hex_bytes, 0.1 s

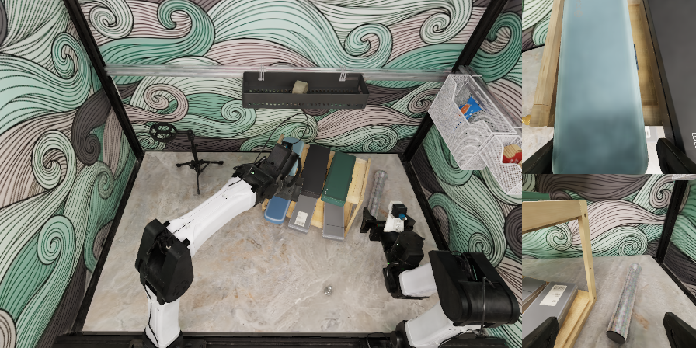R 389 762 490, 5 11 99, 100 -2 -5, 95. L 67 671 533, 25 74 63, 93 -1 -37, 89. Camera 899, 1 76 64, 100 -1 0

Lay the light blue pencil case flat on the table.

8008008008008008000138008008008047FA808130
